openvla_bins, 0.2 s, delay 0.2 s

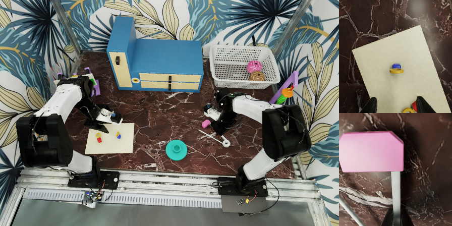R 232 89 923, -5 55 84, 79 -49 37, 6. L -258 57 833, 36 57 73, -29 82 -50, 43. Camera 848, 2 -52 -86

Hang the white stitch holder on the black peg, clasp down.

128 129 128 129 114 103 0 128 128 128 128 128 128 123
